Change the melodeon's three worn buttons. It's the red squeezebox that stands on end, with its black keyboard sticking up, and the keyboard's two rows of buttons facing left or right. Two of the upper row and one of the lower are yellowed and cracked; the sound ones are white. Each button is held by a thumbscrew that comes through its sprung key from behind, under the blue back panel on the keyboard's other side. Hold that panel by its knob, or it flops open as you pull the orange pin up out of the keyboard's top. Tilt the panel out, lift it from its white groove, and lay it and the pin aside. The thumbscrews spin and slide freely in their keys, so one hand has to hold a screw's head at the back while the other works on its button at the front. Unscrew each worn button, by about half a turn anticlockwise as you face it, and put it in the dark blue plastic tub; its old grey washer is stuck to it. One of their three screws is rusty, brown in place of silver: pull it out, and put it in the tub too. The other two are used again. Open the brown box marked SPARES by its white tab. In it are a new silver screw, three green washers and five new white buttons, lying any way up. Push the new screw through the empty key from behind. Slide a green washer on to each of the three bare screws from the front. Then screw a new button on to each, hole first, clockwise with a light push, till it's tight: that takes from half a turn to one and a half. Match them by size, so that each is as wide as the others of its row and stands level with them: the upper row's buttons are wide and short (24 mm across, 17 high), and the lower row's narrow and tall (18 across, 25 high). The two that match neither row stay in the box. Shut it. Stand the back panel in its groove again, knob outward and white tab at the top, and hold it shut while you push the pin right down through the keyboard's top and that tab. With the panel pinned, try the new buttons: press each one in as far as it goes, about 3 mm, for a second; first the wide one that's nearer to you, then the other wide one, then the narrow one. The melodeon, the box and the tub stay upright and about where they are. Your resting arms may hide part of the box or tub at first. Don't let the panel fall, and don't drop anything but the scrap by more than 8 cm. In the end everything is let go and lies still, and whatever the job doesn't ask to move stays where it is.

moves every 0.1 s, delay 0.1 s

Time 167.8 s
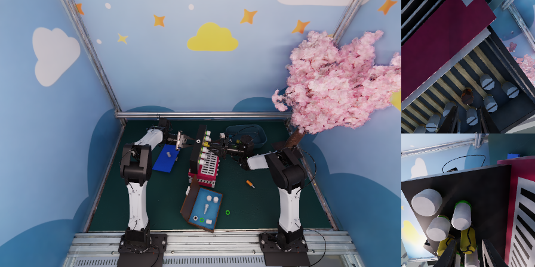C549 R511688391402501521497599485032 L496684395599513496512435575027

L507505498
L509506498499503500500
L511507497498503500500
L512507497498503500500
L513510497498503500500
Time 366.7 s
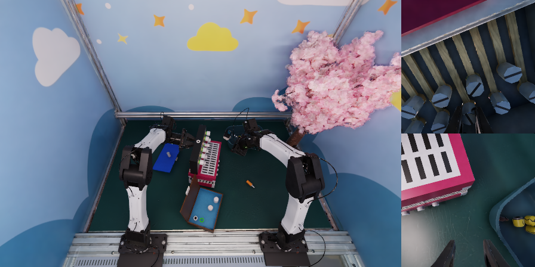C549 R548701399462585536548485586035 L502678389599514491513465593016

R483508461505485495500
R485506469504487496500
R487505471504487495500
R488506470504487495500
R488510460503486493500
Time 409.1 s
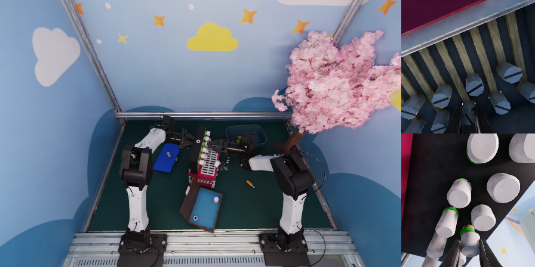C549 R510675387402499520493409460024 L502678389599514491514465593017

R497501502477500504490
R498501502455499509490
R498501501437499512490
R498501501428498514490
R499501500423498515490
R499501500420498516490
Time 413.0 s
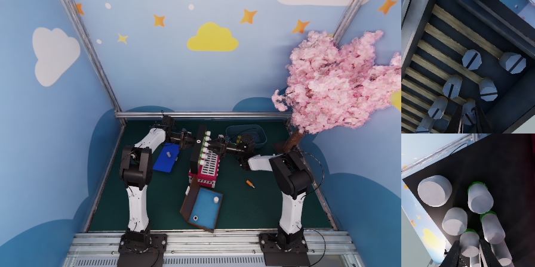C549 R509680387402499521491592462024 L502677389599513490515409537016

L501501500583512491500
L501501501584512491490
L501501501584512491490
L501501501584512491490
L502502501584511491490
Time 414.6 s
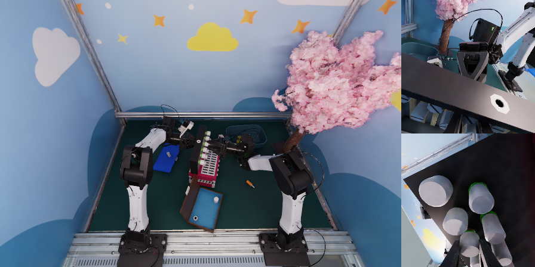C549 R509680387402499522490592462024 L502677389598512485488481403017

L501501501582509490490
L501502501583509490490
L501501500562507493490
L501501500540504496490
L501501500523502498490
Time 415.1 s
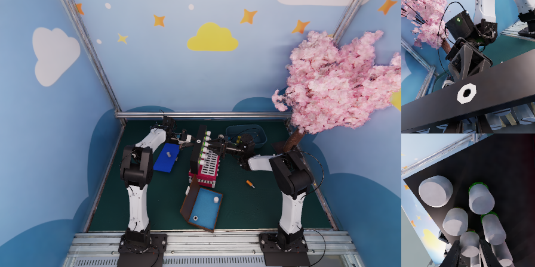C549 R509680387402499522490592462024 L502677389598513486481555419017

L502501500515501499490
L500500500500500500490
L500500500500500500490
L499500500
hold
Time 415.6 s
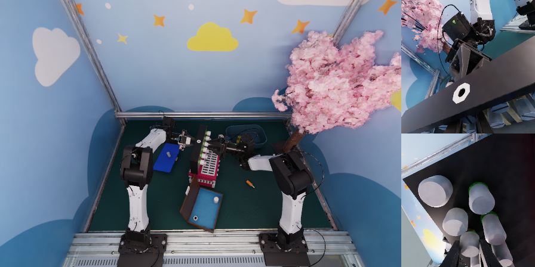C549 R509680387402499522490592462024 L502677389598513486481558421016

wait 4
R500500499500500500514 L500500500501500500504
R500500499500500500507 L499499501
R500500499500500500505 L499500501501500500490
L499500501
L499500501501500500504
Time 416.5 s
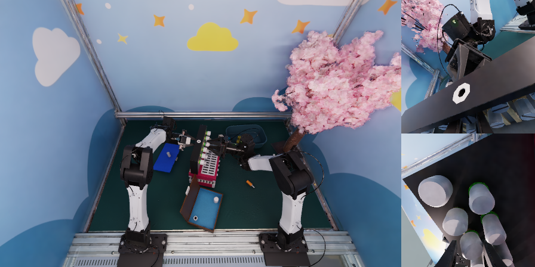C549 R509680387402499522490592462031 L502677389598513486481558421016

L500500501
L499500501501500500490
R500500499519500496500 L499500501
R500499499539501492500 L500500501501500500504
R500499499555501488500
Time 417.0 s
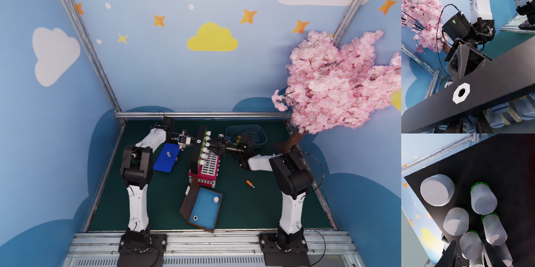C549 R509680387402499522492595469031 L502677389598513486481558421016

R500499499564501486500 L499500501501500500490
R500499499568502486500 L499500501
R500499499570501485500 L499500501501500500504
R499498499572501485500
R500498499572502485500 L499500501501500500490
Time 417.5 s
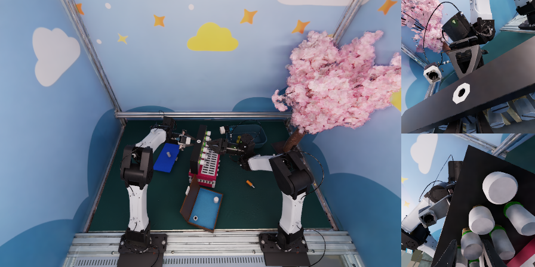C549 R509680389402499521510587549030 L502677389598513486481558421016

R499498499572501485500 L499499501
R500498499572502485500 L499500501501500500504
R500498500572502485500 L499500501
R500498500572502485500 L500499500501500500490
R500498500553501489500 L499500501
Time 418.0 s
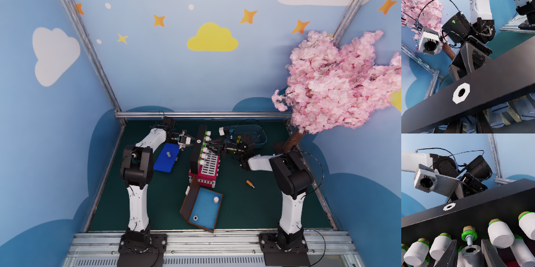C549 R509679390402499521521517596030 L502677389598513486481558421016

R500498500533500493500 L499500501501500500504
R500498500517500497470 L500499500
R499498500509500498470 L500500500501500500490
R499498500504500499478 L499500501
R500498500502500500478 L499500501501500500504
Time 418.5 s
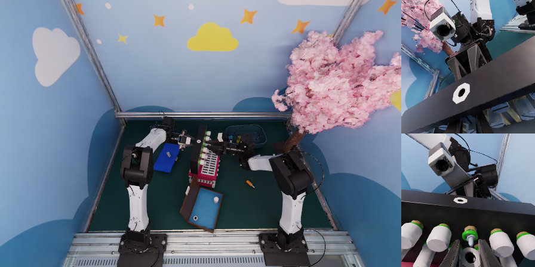C549 R509679390402499521521489597024 L502677389598513486481558421016

R500498501501500500478 L499500501
R500498501 L500499501501500500490
R500498501 L499499501
L499500501501500500504
L499500501
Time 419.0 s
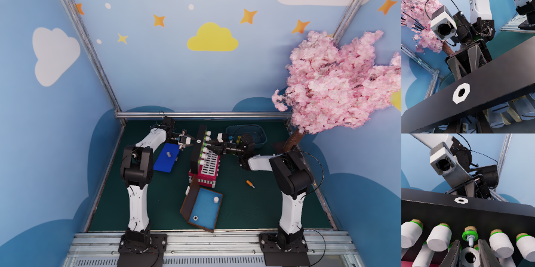C549 R509678390402499521520487597024 L502677389598513486481558421016

L499499501501500500490
L500499500
L500499500501500499504
L499500501
R500500499499500500509 L499500500501500500490
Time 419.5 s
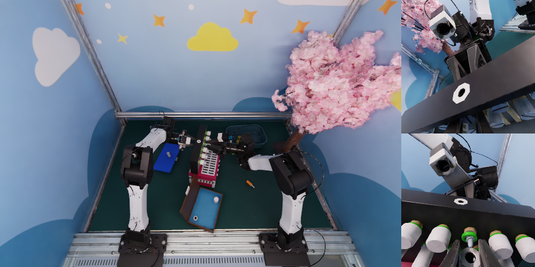C549 R509678390402499521520487597024 L502677389598513486481558421016

hold
L500500500501500500504
L500500501
L499500501501500499490
L499500501
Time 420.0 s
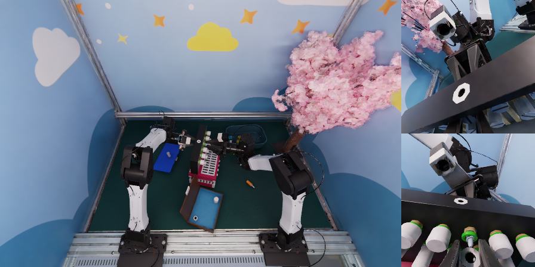C549 R509678390402499521520487597024 L502677389598513486481558421016

L499499501501500500504
R500500500497500501500 L500500500
R500501500495500501500 L499500501501500500490
R500502500493500501500 L499500501
R500502501492500502500 L500499501501500499504
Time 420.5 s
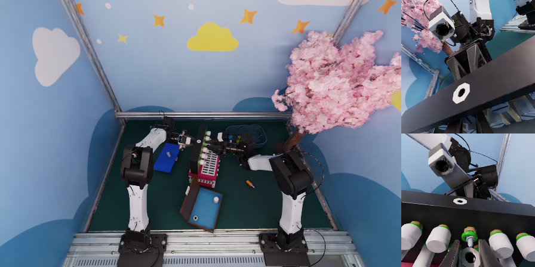C549 R509678390402499521521490597024 L502677389598513486481558421016

R501503501492500502500 L499499501
R501504501491500502500 L500500500501500499490
R500504501492500502500 L499500500
R500505500492500502500 L499500500500500500504
R500506500494500501500
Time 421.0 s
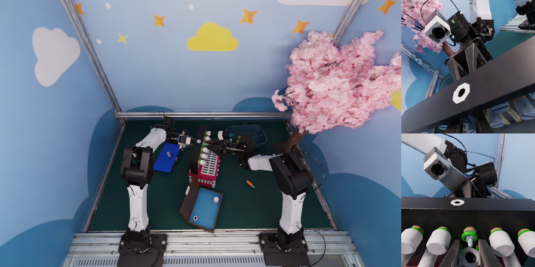C549 R509679390402499521521502598024 L502677389598513486481558421016

R500506500497500501500 L499499500501500499490
R500506500 L500500501
R500506500 L500500501501500499504
R500507500 L499500500
R500507500 L499500500500500500490
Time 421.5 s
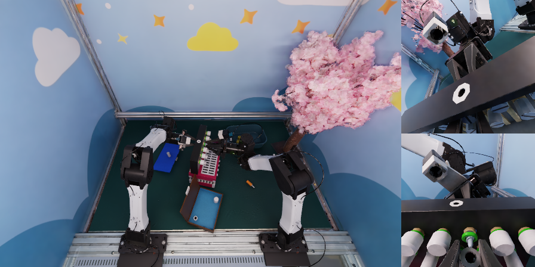C549 R509678390402499521520505598024 L502677389598513486481558421016

R500508500
R500508500 L499500500501500499504
R500507500 L500499500
R501505500 L500499501501500499490
R501505500 L499500500
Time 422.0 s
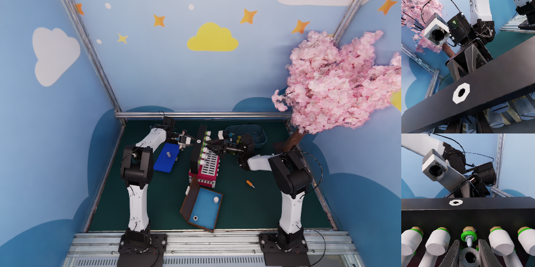C549 R509679390402498521521503598024 L502677389598513486481558421016

R500505499 L499500500501500500504
R500505499
R500504499 L500499500501500499490
R500504499
R500504499 L499500500501500499504
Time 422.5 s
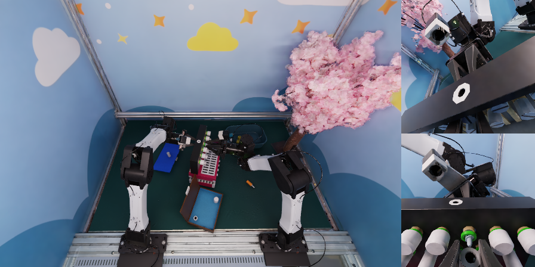C549 R509679390402498521521503598024 L502677389598513486481558421016

R500504499 L499500500
R500504499 L499500500501500499490
R500504500
R500504500 L499500500501500499504
R500504500
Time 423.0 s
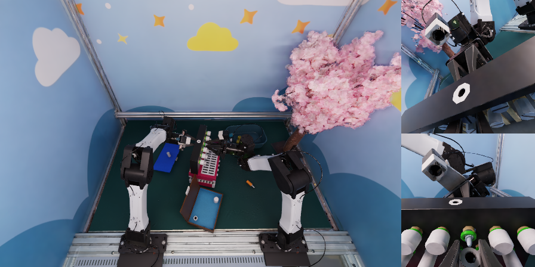C549 R509679390402498521521503598024 L502677389598513486481558421016

R500504500 L499500500501500499490
R500504500
R500504500 L499500500501500499504
R500503500
R500503500 L500500500501500500490
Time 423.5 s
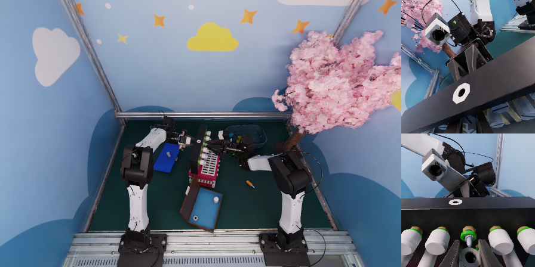C549 R509679390402498521521503598024 L502677389598513486481558421016

R500503500
R500503500 L499500500501500499504
R500503500
R500500499 L499499500501500499490
R500498499
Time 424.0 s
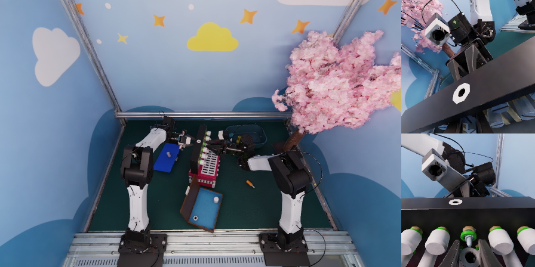C549 R509679390402498521521503598024 L502677389598513486481558421016

R503496499 L499500500501500499504
R506493499
R512493497 L500500500501500499490
R519494496
R522496494504500499500 L499500500501500499504
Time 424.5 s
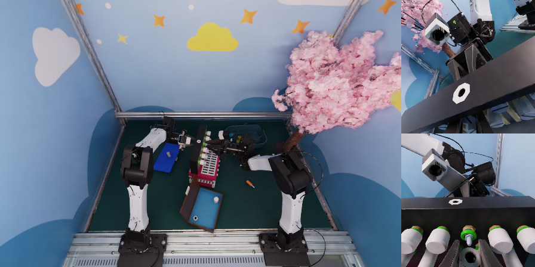C549 R510679390402498521521504598024 L502677389598513486481558421016

R522497494509500498500 L499500500
R514489493521499499500 L499500500501500499490
R510480496531499500500
R507484498530500501500 L499500500501500499504
R505488500527500502500 L499500500
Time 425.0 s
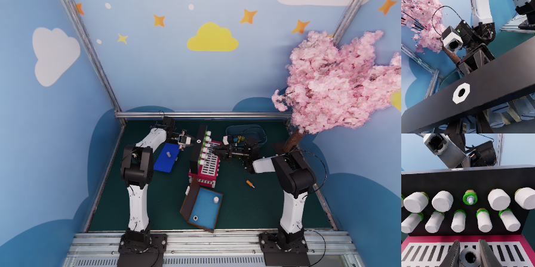C549 R518689387402505520520502598024 L502677389598513486481558421016

R502486502522501503500 L499500499501500499490
R501486502519501503500
R501482503518501504500 L499500500501500499504
R501482504518501504500
R501483504516501505500 L499500500501500499490
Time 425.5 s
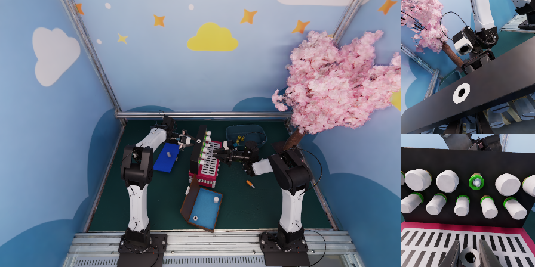C549 R518693387402505519519496598024 L502677389598513486481558421016

R501486504514502504500
R501489505512502503500 L499500500501500499504
R501491504510502503500
R501493505509502503500 L499500500501500499490
R501495505508503502500
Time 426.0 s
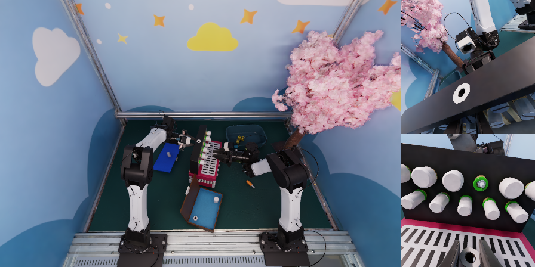C549 R518693386402501518518489598024 L502677389598513486481558421016

R501495505506503502500 L499500500501500499504
R501495505505503501500
R501495505504503501500 L499500500501500500490
R501495506504503501500
R501495506504503501500 L499499500501500499504
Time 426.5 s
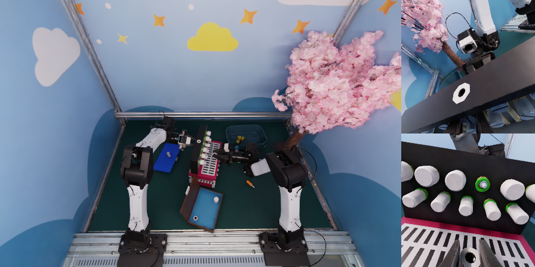C549 R518693386402500518517486598024 L502677389598513486481558421016

R501495505504503501500
R501495505503503501500 L499499500501500499490
R501495505503503501500
R501495505503503501500 L499500500501500499504
R501495504503503501500
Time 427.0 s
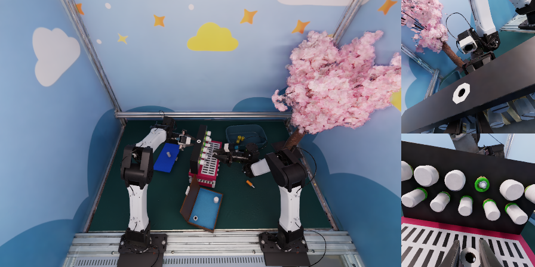C549 R518693387402500518518485597024 L502677389598513486481558421016

R501495503502502501500 L499500500501500499490
R500495501
R500495500 L499500500501500499504
R500496499
R500496498 L499500500500500499490
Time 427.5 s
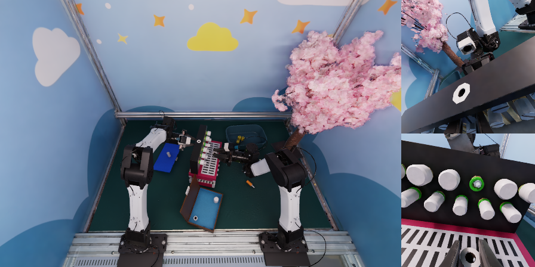C549 R518693388402499521521485597024 L502677389598513486481558421016

R500496498
R500496498 L499500500501500499504
R500496498
R500496498 L499500499500500499490
R500497498
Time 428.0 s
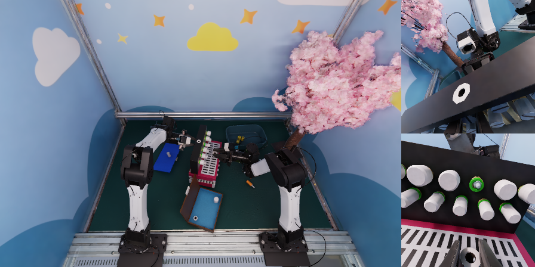C549 R518693388402499522521484596024 L502677389598513486481558421016

R500497498 L499500500501500499504
R500498499
R500498499 L499499499501500499490
L499500499
L499500500500500499504
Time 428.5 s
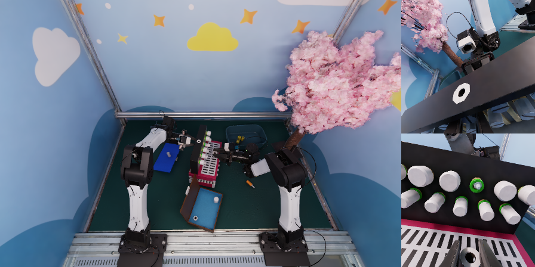C549 R519693388402499521521484596024 L502677389598513486481558421016

R499498500500499500514
R499498500500500500513 L499500499501500499490
R500498500500500500508
R500498501 L499500500500500500504
hold
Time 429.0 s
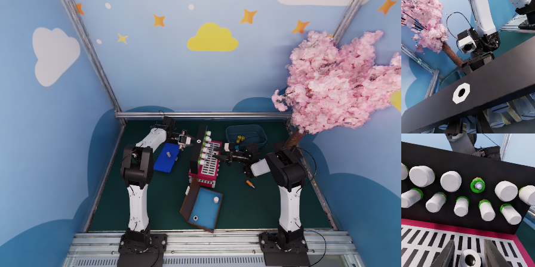C549 R519693388402499521521484596037 L502677389598513486481558421016

L499499500501500499490
R500499501499500499500
R500500501497500497500 L499499500501500499504
R501500501493501495500
R501501501490501493500 L499500500500500500490
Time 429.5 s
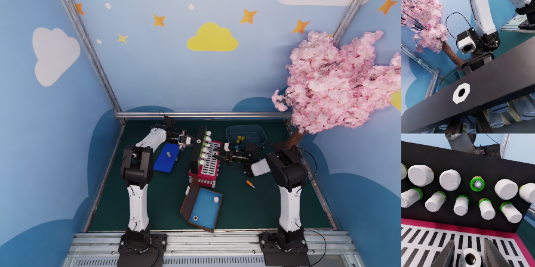C549 R519693388402501521521486597037 L502677389598513486481558421016

R502501501488502492500
R502504502487502491500 L499500500501500499504
R502506503488502491500
R502507504489502491500 L499500500501500499490
R502507503493502493500
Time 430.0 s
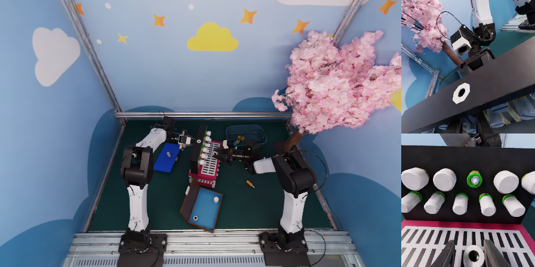C549 R519694387403514520521501598037 L502677389598513486481558421016

R502506503496501496500 L499500499500500500504
R501503503
R500499503 L499500499500500500490
R500497503 L499500500
R500497503 L499499500500500500504
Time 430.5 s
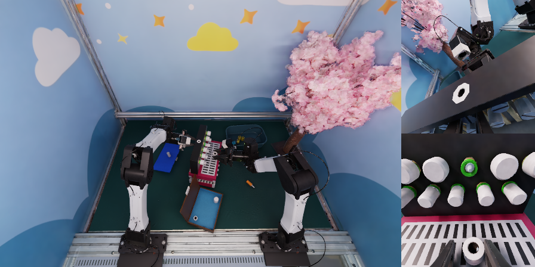C549 R520697387404518520522506597037 L502677389598513486481559422016

R499496503503500499500
R499496503503500499500 L499499500500500500490
R500496503
R500497502 L500499500500500500504
R500497501
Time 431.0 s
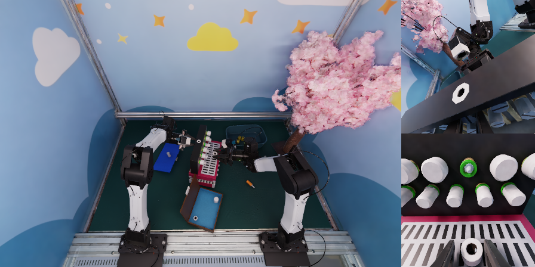C549 R520697387404518521522504598037 L502677389598513486481560422016

R500497501 L500499500499500500490
R500497501
R500498501 L499500500499500500504
R500498500
L500499500499500500490
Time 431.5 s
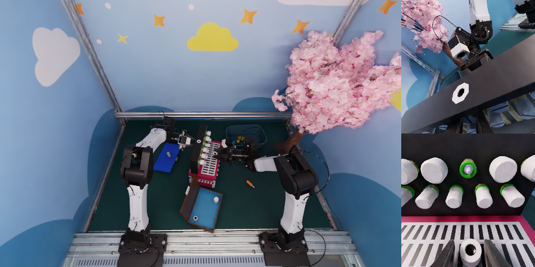C549 R520696388404518521522503598037 L502677389598513486481560422016

hold
L500499500499500500504
hold
L500499500499500500490
R500501500500500500464
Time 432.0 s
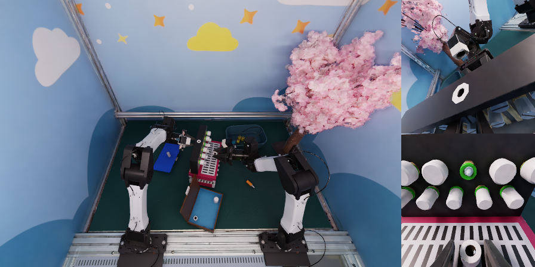C549 R520696388404518521522503598037 L502677389598513486481560422016

R500501500500500500464 L500499500499500500504
R500501500500500500478
R500501500500500500478 L500499500499500500490
R500501500500500500478
R503495499 L500499500499500500504
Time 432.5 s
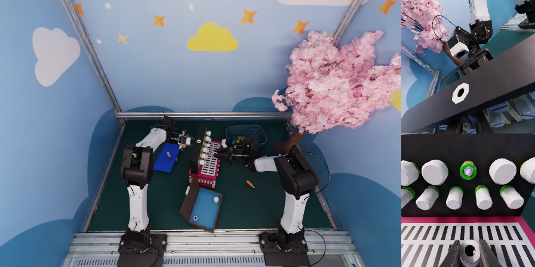C549 R520696388404518521522503598024 L502677389598513486481560422016

R506489499
R509484497499501500490 L500500500500500500490
R510482496498501499490
R508489494497501497490 L500499500500500500504
R506498494495501495490
